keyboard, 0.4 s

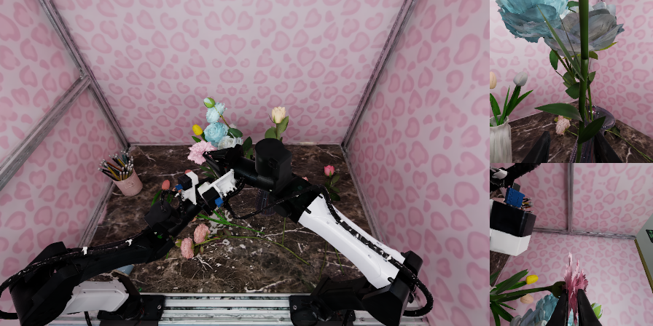R -98 444 396, -88 7 47, -9 -100 -2, 11. L -96 593 422, 66 -18 73, 72 -14 -68, 42. Camera 885, -1 76 65, 100 1 0

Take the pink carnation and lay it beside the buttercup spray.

R> x11 L> d5 f1 w2 j1 x14
